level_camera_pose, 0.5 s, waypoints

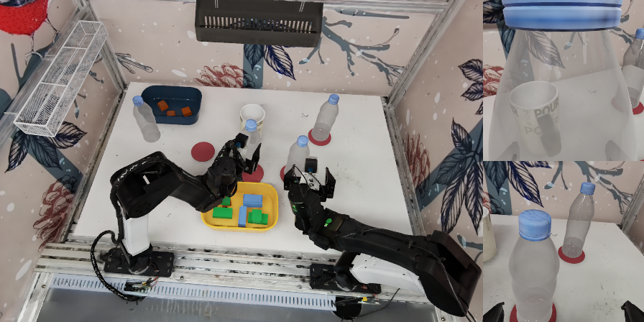R 211 766 446, 22 20 96, 97 -15 -19, 90. L 32 778 553, 43 4 90, 90 4 -43, 63. Camera 946, 1 85 53, 100 -1 0
R553692361522520596597485481090 L508695388543504590590504457063

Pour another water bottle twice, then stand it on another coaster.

R553692361522520596597485481091 L511704384544505589590500456022
